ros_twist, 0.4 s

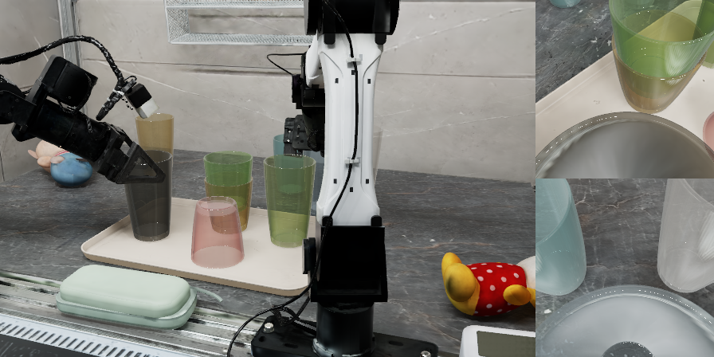R 460 -173 115, 77 11 -63, 14 -99 0, 91. L 241 75 123, 60 -58 -55, -70 -72 0, 82. Camera -551 -403 403, 90 31 -31, 32 -95 0

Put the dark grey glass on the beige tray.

right_twist: {linear: {x: 0.000, y: 0.000, z: 0.000}, angular: {x: 0.00, y: 0.00, z: 0.00}}
right_gripper: {position: 0.092}
left_twist: {linear: {x: -0.001, y: 0.001, z: -0.001}, angular: {x: 0.00, y: 0.03, z: 0.00}}
left_gripper: {position: 0.092}
